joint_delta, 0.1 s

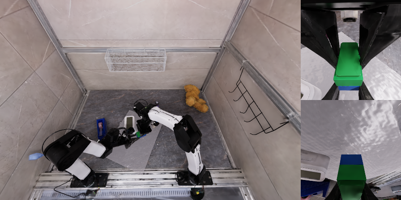R joints 44 116 90 -59 -17 108, 257 13 87, -15 28 -95, -90 -44 1, 30. L joints -34 94 15 51 26 14, 242 44 62, 40 -82 -42, -90 -44 0, 30. Camera -105 -39 866, 64 -2 -76, -2 -100 1

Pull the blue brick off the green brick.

R497488527461492492470 L502518490512495502470
